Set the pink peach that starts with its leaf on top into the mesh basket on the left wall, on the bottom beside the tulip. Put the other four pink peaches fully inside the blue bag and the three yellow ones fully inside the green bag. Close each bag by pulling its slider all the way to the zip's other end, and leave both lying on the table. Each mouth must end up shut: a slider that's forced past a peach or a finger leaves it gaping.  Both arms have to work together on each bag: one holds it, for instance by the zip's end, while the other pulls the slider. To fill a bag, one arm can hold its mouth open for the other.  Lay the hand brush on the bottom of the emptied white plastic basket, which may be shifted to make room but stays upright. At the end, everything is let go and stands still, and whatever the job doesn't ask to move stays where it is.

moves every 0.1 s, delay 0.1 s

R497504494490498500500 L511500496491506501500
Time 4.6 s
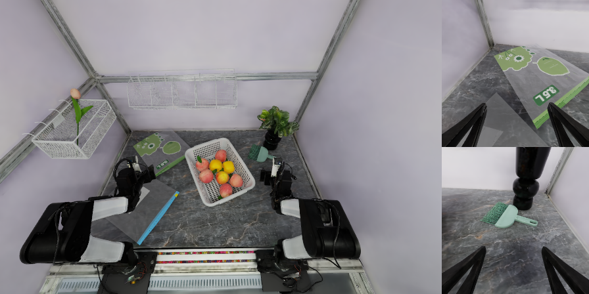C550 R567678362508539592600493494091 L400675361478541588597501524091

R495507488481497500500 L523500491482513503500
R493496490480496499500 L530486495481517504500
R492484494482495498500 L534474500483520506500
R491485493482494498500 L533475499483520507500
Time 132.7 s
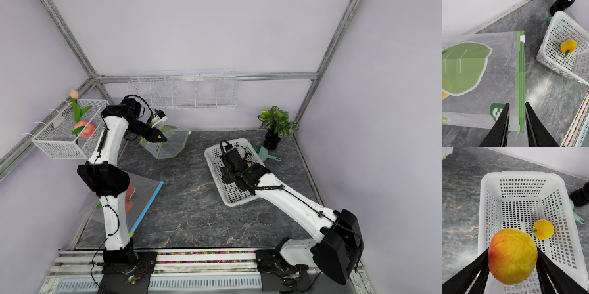C550 R508653346484574566595494530066 L431645382552582524570475433021

R431479529524482518500
R428479529525481518500
R427476528526480519500
R426472526527480520500
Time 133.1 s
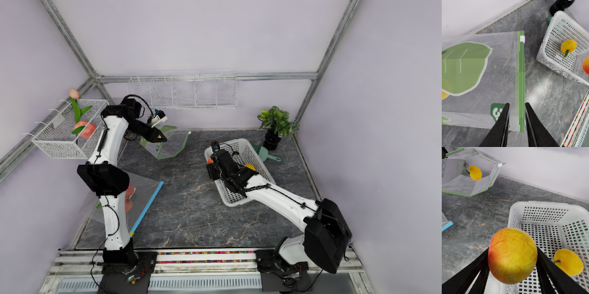C550 R489653354462557573589500546066 L431645382552582524570475433021

R428472525527480520500
R430473523527480520500
R434478523524482517500
R435478525522483516500
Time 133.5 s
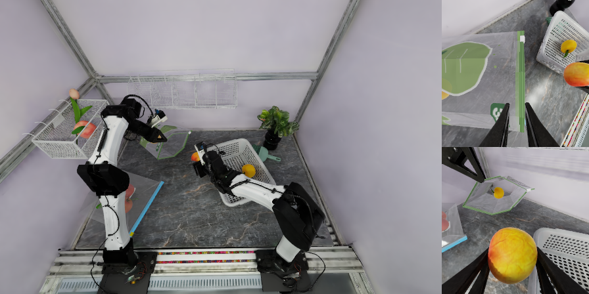C550 R470657361443539572579501561066 L431645382552582524570475433021

R441476529519487514500
R448477532517490512500
R455483531513493509500
R460490531509495507500
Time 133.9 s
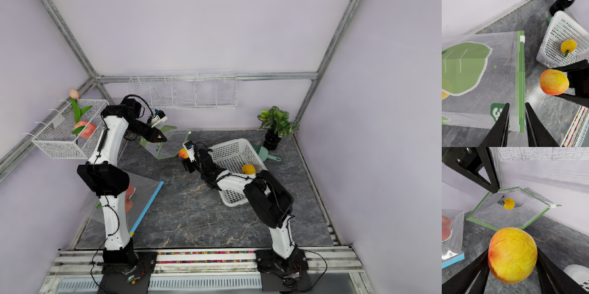C550 R453658371433526570572500569066 L431645382552582524570475433021

R465494529506497505500
R468496528505498504500
R471498528503499503500
R472502528
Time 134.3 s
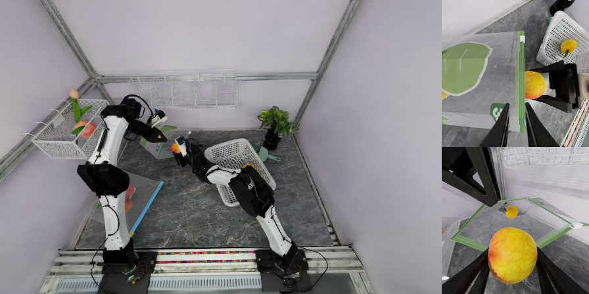C550 R442660381431520569570500571066 L431645382552582524570475433021

R473502529502499501500
R473502529502500502500
R483500520
R492499510
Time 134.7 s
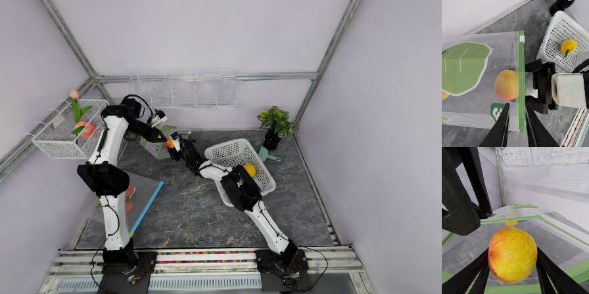C550 R433661390430517569570500571066 L431645382552582524570475433021

R499498503
R499494502
R499493502
R499492502
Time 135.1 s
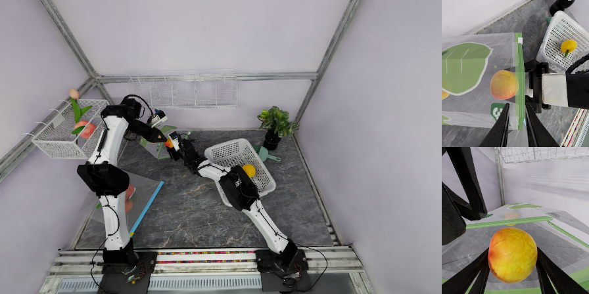C550 R433663390430519569570500571066 L431645382552582524570475433021

R499493502
R500495502
R500498501
hold
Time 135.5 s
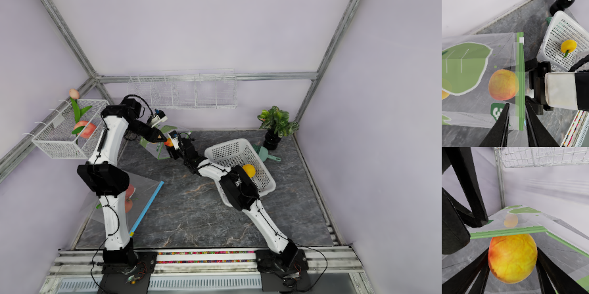C550 R433661391430517569570500571066 L431645382552582524570475433021

hold
hold
R499501500500499500525
R499500500500499500525
R500500500500500500514
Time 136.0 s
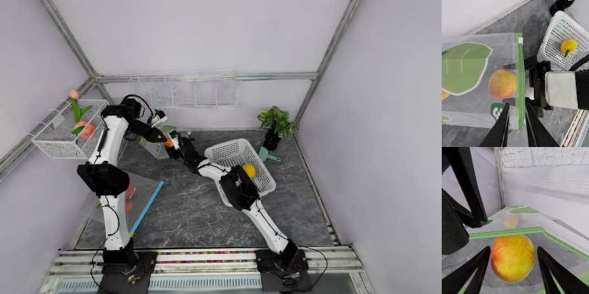C550 R433660391430517569570500571090 L431645382552582524570475433021

hold
hold
hold
hold
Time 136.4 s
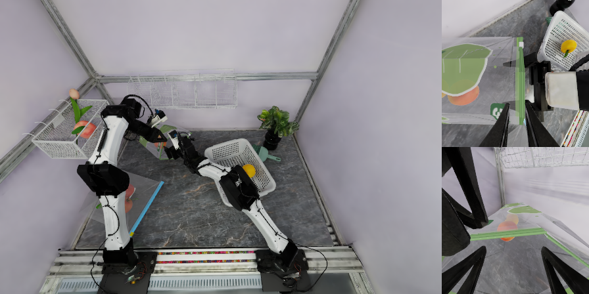C550 R433660391430517569570500571090 L431645382552582524570475433021

hold
R512494488501500501500
R523486476502500502500
R534488463499499498500
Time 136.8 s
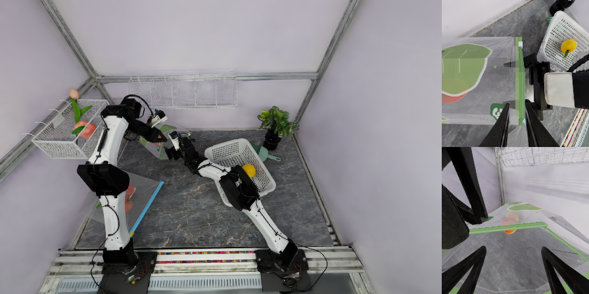C550 R436667388430522568570500571090 L431645382552582524570475433021

R535472458499498499500
R537455455499495495500
R539453452498492490500
R545462458497489483500
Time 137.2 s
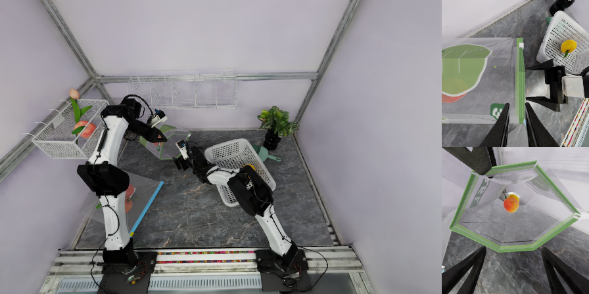C550 R448664374431532565568498573090 L431645382552582524570475433021

R552476465495487477500
R559493473493487472500
R563506474490486468500
R562511471489485466500
